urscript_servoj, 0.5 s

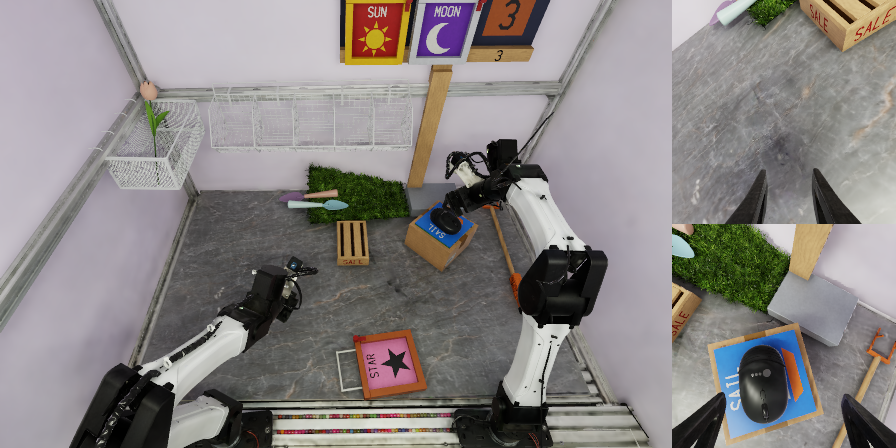R joints -1 117 114 -54 -13 -27, 519 -287 201, 53 20 -83, 45 -89 7, 91. L joints -30 67 31 -9 -12 13, 303 199 94, 69 -10 -71, -43 -85 -30, 34. Camera -117 64 877, 63 -1 -77, -1 -100 0
servoj([-0.0134, 2.0420, 1.9933, -0.9488, -0.2278, -0.4649]) # right
rq_move(0) # right
servoj([-0.5156, 1.1723, 0.5368, -0.1527, -0.2086, 0.2330]) # left
rq_move(159) # left

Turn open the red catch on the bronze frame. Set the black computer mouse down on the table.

servoj([-0.0027, 2.0852, 2.0609, -1.0769, -0.2628, -0.5005]) # right
servoj([-0.7445, 1.3219, 0.7778, -0.5182, -0.2242, 0.2781]) # left
rq_move(160) # left
